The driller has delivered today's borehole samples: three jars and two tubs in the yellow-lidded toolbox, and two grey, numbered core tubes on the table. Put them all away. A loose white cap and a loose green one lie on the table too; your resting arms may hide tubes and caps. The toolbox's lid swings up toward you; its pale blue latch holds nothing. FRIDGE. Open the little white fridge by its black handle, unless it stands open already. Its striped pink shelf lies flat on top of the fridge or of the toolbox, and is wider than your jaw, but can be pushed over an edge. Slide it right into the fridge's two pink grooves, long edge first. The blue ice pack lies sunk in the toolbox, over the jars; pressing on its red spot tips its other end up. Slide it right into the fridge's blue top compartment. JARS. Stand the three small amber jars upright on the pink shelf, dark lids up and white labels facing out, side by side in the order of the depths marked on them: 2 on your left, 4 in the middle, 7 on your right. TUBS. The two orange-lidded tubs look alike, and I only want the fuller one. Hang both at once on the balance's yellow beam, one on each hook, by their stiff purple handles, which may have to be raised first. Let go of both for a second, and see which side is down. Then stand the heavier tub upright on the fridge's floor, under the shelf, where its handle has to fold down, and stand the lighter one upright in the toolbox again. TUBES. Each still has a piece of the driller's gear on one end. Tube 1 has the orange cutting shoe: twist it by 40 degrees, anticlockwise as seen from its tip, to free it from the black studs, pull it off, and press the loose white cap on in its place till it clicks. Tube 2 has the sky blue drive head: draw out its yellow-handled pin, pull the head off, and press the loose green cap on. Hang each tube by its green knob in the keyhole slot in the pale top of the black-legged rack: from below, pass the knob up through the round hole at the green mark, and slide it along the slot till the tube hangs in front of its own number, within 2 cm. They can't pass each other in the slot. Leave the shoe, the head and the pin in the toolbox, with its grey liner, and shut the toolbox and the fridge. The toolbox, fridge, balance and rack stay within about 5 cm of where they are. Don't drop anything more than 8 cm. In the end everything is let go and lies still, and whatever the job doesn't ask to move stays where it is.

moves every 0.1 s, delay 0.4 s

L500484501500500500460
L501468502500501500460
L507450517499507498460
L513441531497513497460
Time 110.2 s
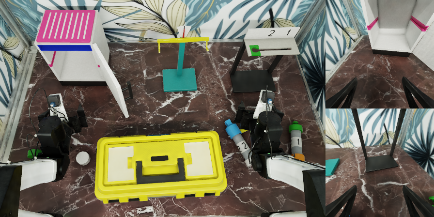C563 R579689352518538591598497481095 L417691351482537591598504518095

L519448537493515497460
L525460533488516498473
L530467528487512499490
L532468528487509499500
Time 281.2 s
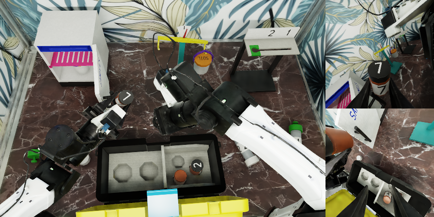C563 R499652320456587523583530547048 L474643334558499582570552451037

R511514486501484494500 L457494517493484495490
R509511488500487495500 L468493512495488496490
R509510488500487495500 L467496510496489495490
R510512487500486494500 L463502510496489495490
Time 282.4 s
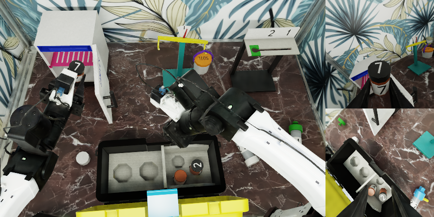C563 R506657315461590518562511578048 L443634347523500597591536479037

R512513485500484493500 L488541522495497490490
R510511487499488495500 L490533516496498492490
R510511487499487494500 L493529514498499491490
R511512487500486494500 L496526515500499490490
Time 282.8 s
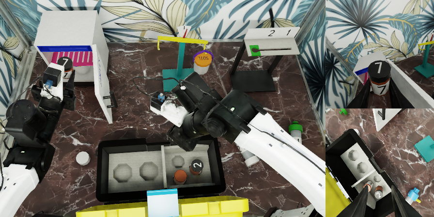C563 R508658313462591517552506585048 L435638353515501599595528485037

R512513486500484493500 L497535520498499489490
R511511487499488494500 L497531514497499492490
R511511488500487493500 L497529514498499492490
R512512487500486493500 L496525516500499491490
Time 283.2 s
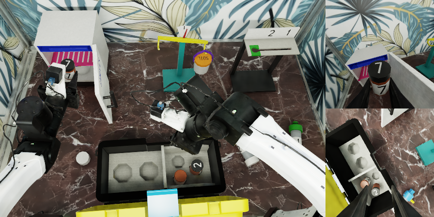C563 R510659312464592515540501591048 L433649360513505599597519486037

R513513486500484492500 L496533521498499490490
R515514484501481491500 L498527528498499492490
R516514483502478490500 L500510533502500495490
R517515482503475488500 L500496525505500497490
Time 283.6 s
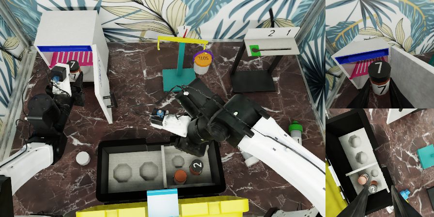C563 R512660310466593514528496596048 L433660366513508599599510487037

R517515483503474488500 L499494512504500498490
R516515483503473488500 L499498502
R516515481502473488500
R516514481502472487500 L499503500
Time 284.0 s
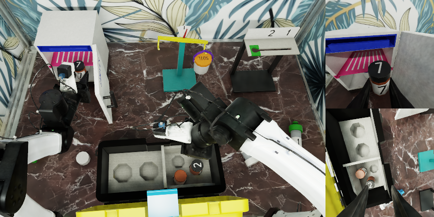C563 R515662308470595513511490599048 L433670375512511599599502487037

R516514481503472487500 L498503500
R516514481503472487500 L498503500
R517515481502473487500 L498503500
R514518484501479489500 L498504500
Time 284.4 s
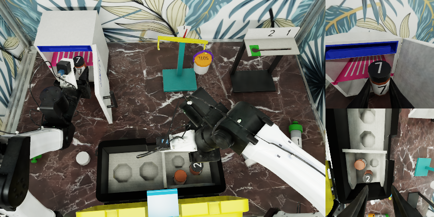C563 R519664306476596513486483598048 L433668377512508599599501487037

R511520486499485491500 L498503500
R508521488498490493500 L499503500
R505518491498492496500
R503516492498494497500
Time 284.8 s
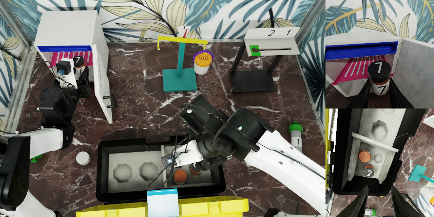C563 R522666303482597515461479589048 L433668377513508599599501487037

R503515492498495497500
R502515492498495497500
R503515491498496497500
R502512491497497498500
